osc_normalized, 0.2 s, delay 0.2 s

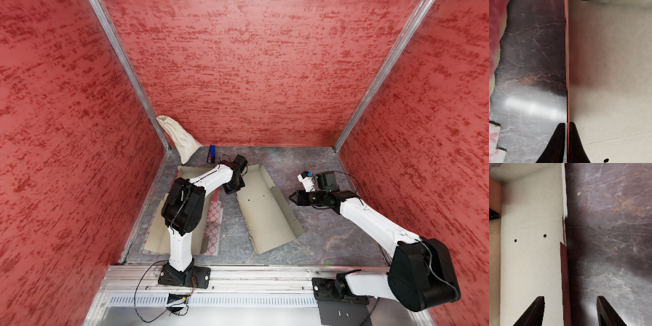R 333 -150 107, 37 51 -77, 32 -85 -41, 49. L 387 147 47, 20 0 -98, 42 -90 8, 2. Camera -43 67 800, 63 4 -77, 8 -100 1

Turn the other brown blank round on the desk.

[-0.015, 0.040, -0.073, -0.004, -0.005, 0.005, -0.13, -0.003, 0.001, 0.000, -0.001, -0.005, 0.003, 1.00]
